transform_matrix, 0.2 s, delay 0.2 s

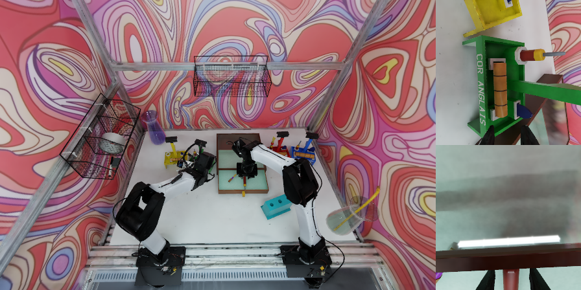R 354 -83 41, 1 0 -100, -9 -100 0, 31. L 396 147 106, 75 8 -65, 65 -26 71, 21. Camera -122 58 885, 64 0 -77, -1 -100 -1
right matrix: 0.996 -0.087 0.010 0.354 -0.087 -0.996 -0.004 -0.083 0.010 0.003 -1.000 0.041; gripper: 0.031
left matrix: 0.113 0.649 0.752 0.396 0.961 -0.264 0.083 0.147 0.253 0.714 -0.653 0.106; gripper: 0.021

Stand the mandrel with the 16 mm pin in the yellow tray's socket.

right matrix: 0.996 -0.087 0.013 0.354 -0.087 -0.996 -0.001 -0.082 0.013 0.000 -1.000 0.036; gripper: 0.030
left matrix: 0.112 0.649 0.753 0.396 0.961 -0.263 0.085 0.147 0.253 0.714 -0.653 0.106
